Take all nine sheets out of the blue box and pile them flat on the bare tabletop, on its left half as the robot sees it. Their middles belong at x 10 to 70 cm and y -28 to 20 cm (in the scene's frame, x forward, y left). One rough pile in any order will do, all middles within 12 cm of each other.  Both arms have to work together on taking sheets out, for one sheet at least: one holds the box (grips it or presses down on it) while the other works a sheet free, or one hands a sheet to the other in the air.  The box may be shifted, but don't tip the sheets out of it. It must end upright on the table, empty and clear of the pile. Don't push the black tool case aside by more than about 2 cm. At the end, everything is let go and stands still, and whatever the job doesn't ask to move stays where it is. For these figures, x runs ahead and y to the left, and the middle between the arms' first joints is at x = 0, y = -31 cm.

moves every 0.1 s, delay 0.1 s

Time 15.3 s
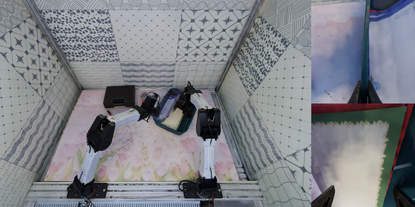C552 R544719398474596511585528455093 L504709398540571558590481461008

R512502498500502498500 L502505499
R512502498500502497500 L502505499
R512502498500502497500 L502504499
R512502498500502497500 L502505499
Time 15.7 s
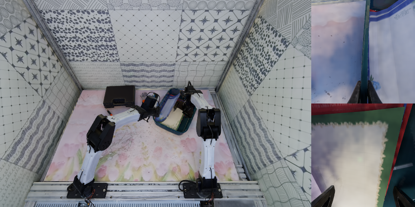C552 R545719398473596511585529455093 L504709398540571558590481461008

R512502498500502497500 L502504499
R513502498500502497500 L502504499
R512502498500502497500 L502503499
R512502498500502497500 L502503498
R512502498500502497500 L503501499
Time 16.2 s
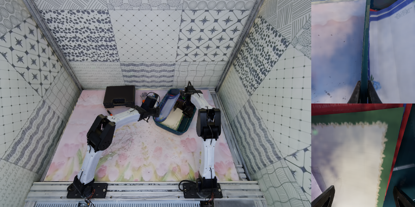C552 R545719398473596511585529455093 L504710398540571558590481461008

R512502498500502497500 L503501499
R512502497500502497500 L503500499
R512502497500502497500 L503500499
R512502497500502497500 L503499499
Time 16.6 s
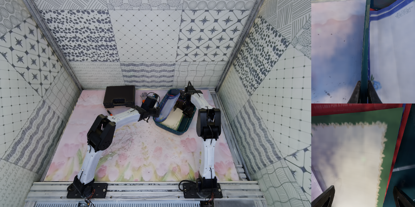C552 R545719398473596511585529455093 L503710398540571558590481461008

R512502497499502497500 L503498499
R512502497499502497500 L503498499
R512502497499502497500 L503498499
R508500499501502501500 L503498499
R504497501503502504500 L502498499
R501496503505502508500 L502498499
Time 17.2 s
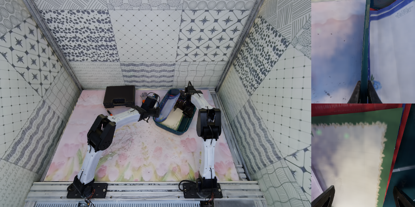C552 R545719398472595513584530455093 L504710398540571558590481461008

R500494503505502510500 L502498499
R499491503507501512500 L502498499
R499488502508501514500 L502498499
R499484502509500516500 L501498499
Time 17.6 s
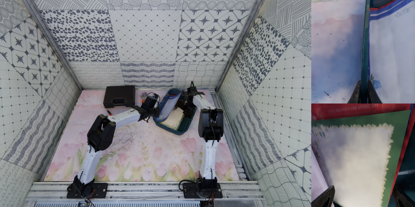C552 R544717399461590519579543456093 L504710398540571558590481461008

R498480502510500518500 L501498500
R496479503510500518500
R494477504511500518500 L499498501
R493479504510500515495 L499498501
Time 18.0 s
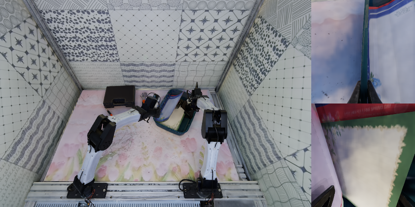C552 R542715400445580526569560460093 L505710397541571557590481460008

R493481505508500512495 L498498502
R496483504507501508492 L497498503
R499484503505501505492 L496498503
R502483503504501502492 L495498504
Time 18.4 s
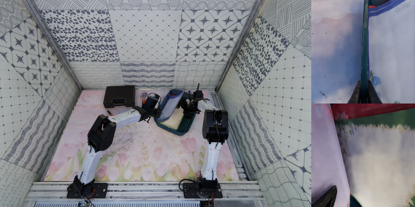C552 R539715400436571529561570463082 L505710396542571557589481459008

R505481502504501500492 L495498504
R507481502503502498492 L494498505
R509482501503502497492 L494499505
R509482501503502497492 L494499505
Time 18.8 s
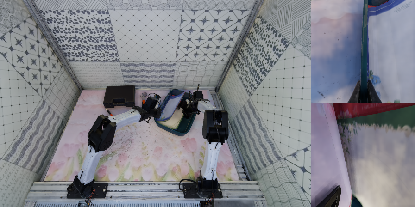C552 R539715400435570529560571464071 L506710396542571556589480458008

R509481501502502497492 L494499505
R509481501502502497492 L494499505
R509481501503502497492 L495499504
R509481501503502497492 L496499503
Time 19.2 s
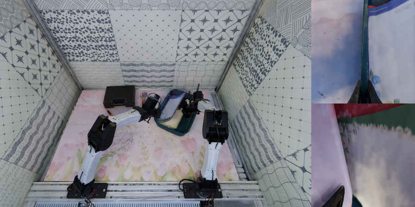C552 R539715400435570529560571464059 L506710396542571556589480458008

R509481501503502497492 L496499503
R509482501503502497492 L497499503
R507483502503501497492 L497499502
R505487502503501498492 L498499502
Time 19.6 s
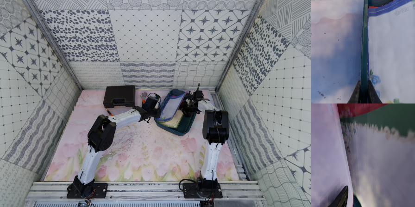C552 R539712400436571530561570464047 L506710396542571556589480458008

R504493503502500498492 L498499502
R503498502501500499492 L498499501
R501500502500500499492
R500501501500500500492
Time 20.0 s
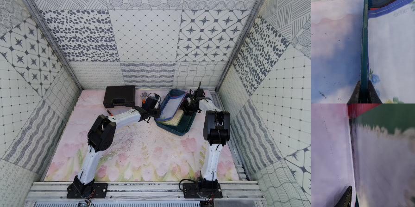C552 R540710400437571531562570464035 L506710397542571557589480459008

R500501501500500500492
R500502501500500500492
R499501501500500500492
R499502500500500500492
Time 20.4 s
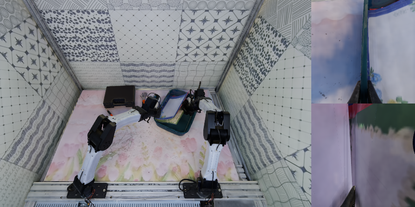C552 R541710400438572532562570465023 L505710397542571557589480459008

R499502500499500501492
R500502500499500501492
R499502500499500501492
R499502499499500501492
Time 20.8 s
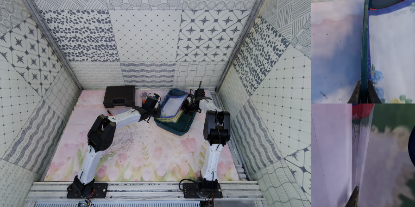C552 R541710401438572532563570465016 L505710397541571557589481459008

R499503499499500501493
R499503499499500501493
R499503499499500501495
R499503499499500501506
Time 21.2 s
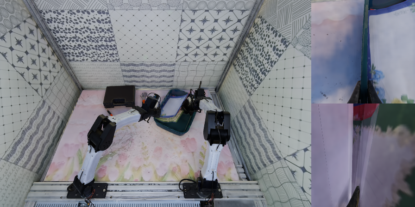C552 R541710401438572532563570465014 L505710397541571557589481459008

R499503499
R499504499499500500516
R499505499498500499516
R501507499497500496530
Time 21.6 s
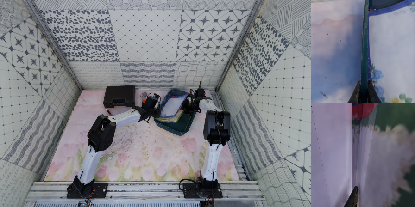C552 R541710401438572532562570465029 L505710397541571557589481459008

R502509498496500493520
R506513496494500489521
R509516494493500485511
R512518492491499482508
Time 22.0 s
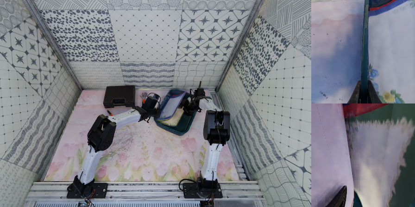C552 R542711400442576530565565461060 L505710397541571557589481460008

R514520490490498480500
R518520488489498478495
R521520485487498476494
R525518482487498475492
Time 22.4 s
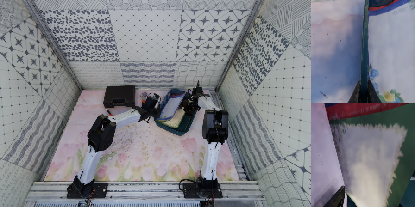C552 R546714399455586523574550456056 L505710397541571557589481460008

R529515479486498474492
R531513477486498474492
R530511478486497475492
R526510480487497478492
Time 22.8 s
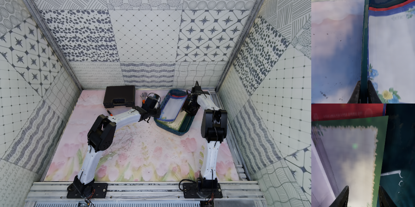C552 R554716396474596514582530452045 L505710397541571557589481460008

R522509481488497480492
R519508482489497482492
R516507484490497484492
R516506486491497485492
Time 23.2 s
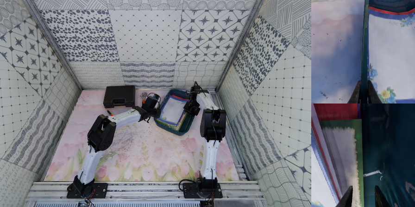C552 R558716393487599507586515451033 L505710397541571557589481460008

R516506486491497486492
R514505488492497488492
R513506488490497484492
R513507488488498479492
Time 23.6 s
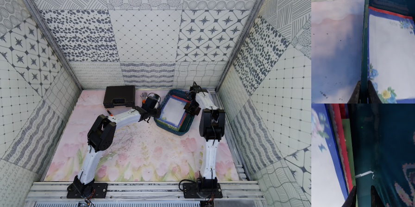C552 R560717392494600503587506451021 L505710397541571557589481460008

R510507489489498482492
R508506488491498487492
R509503487493499491494
R510501490495500492495
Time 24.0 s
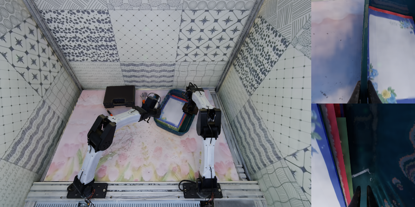C552 R560718391504600497588495452009 L505710397541571557589481460008

R509501492495500493495
R508501492496499494495
R506501494496499495500
R503502495497499497500
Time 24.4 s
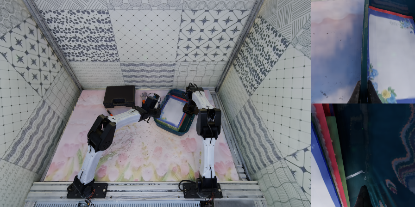C552 R562718390508600495587491452000 L505710397541571557589481460008

R501502497
R500501499499499499506
hold
R498500501
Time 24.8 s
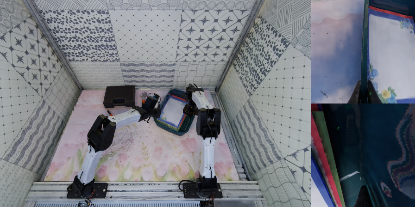C552 R563718389511599493587487453000 L505710397541571557589481460008

hold
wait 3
R497490504503499505500
R495480508505498510500
R491474510508498514500
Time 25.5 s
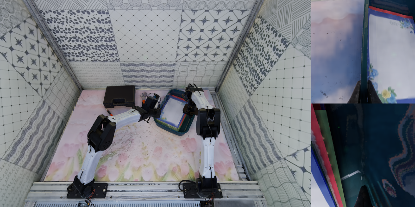C552 R562718390509599494588489454000 L505710397541571557589481460008

R488471509511499517500
R486476507511499517514
R484475509512500517512
R480479514512499516537
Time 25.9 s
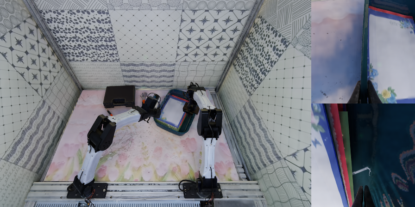C552 R559715391496600498589503454013 L505710397541571557589481460008

R477484516511500515529
R476491515510500514540
R476495515509500513531
R481494511507500510519
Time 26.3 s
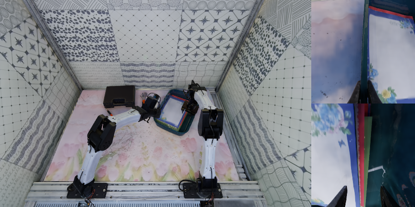C552 R554715394485599504588515454068 L505710397541571557589481460008

R483496510506500508525
R486501508505500507522
R487504508505501506511
R491506505503501505500
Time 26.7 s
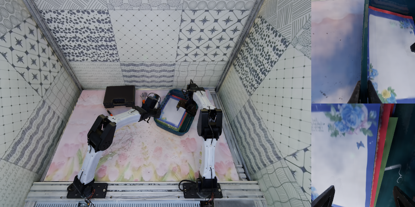C552 R550715396481598508587521456093 L505710397541571557589481459008

R493505504503501504500
R494506504503501504500
R495508503502501505500
R496509502502501505500
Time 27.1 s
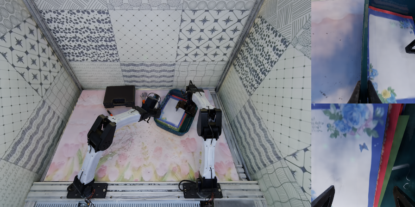C552 R549718397479597509587523456093 L505710397541571557589480459008

R498507501502501504500
R499506500501501503500
R500503500
hold
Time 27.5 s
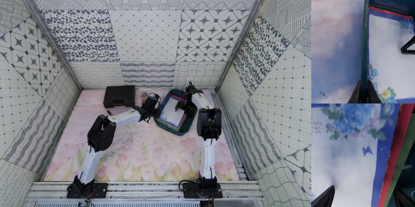C552 R548719397477597510586525456093 L505710396542571557589480459008

hold
R496499502502501506500
R491496504504501509500
R488494505506501513500
R486492506507500515500
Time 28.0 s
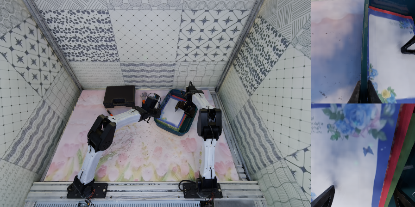C552 R547719398474596512585528456093 L505710396542571557589480459008

R487489506508500517500
R487486505509499519500
R487482505510499521500
R487479505511499523500
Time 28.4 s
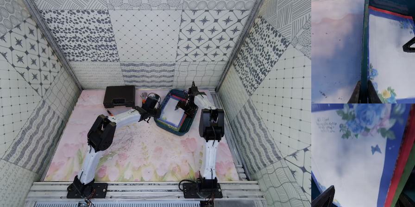C552 R546717398461590518580543457093 L505710396542571557589480459008

R485477506512499523500
R485475507512499523500
R485478508512499520495
R485480509511499517495
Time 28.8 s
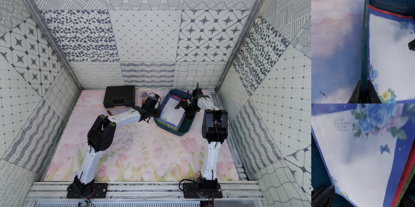C552 R544716399445580525569560460091 L505710396541571557589480459008

R487481509510499513492
R487482509509498510492
R490481507508498507492
R492480507507498505492
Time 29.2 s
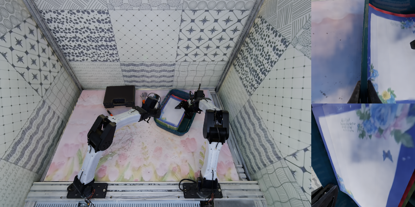C552 R542715400439574528564567461080 L505710397541571557589481460008

R495481505506499503492
R497481504506499502492
R497481504505499502492
R496481504505498502492
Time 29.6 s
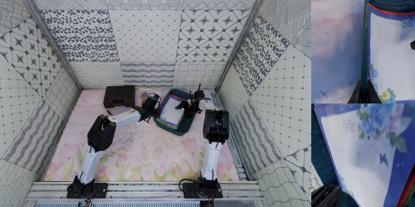C552 R542715400439574528564567462068 L505710397541571557589481460008

R496481504505498502492
R496481504505498502492
R497480505506498502492
R497480505506499502492
